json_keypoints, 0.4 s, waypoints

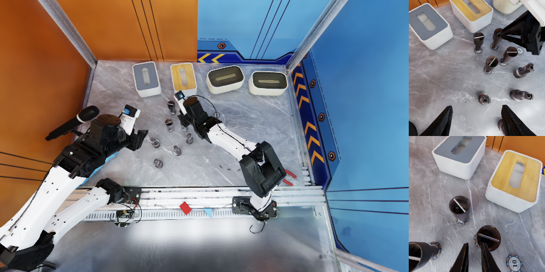R 397 59 118, 60 50 -63, 68 -73 7, 16. L 242 205 214, 66 -24 -71, -34 -94 0, 59. Camera 15 -35 849, 34 -2 -94, 9 -99 5
{"right": {"points": [324.3, -0.9, 192.9, 384.4, 71.6, 116.4, 408.7, 45.4, 119.0]}, "left": {"points": [163.2, 234.1, 299.4, 228.7, 167.9, 213.9, 255.7, 242.3, 213.7]}}

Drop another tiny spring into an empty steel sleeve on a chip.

{"right": {"points": [289.5, -128.5, 196.2, 312.4, -102.4, 79.9, 337.2, -128.0, 84.7]}, "left": {"points": [163.0, 233.8, 299.1, 228.3, 167.3, 213.6, 255.6, 242.6, 213.5]}}
